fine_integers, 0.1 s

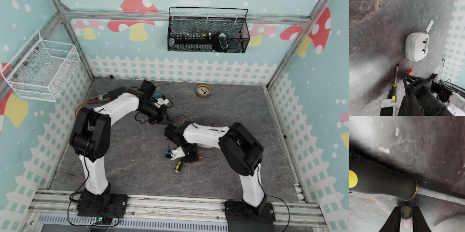R 225 -76 17, 3 -29 -96, 100 9 1, 13. L 342 43 137, -7 -75 -65, -4 -65 76, 2. Camera -130 19 875, 57 1 -82, 5 -100 2
22496,-7585,1731,19561,21462,-2861,1321,34230,4348,13682,22823,-778,-561,236

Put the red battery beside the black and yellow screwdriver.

22412,-7378,1433,19504,21641,-2823,680,34232,4364,13474,22887,-704,-624,391
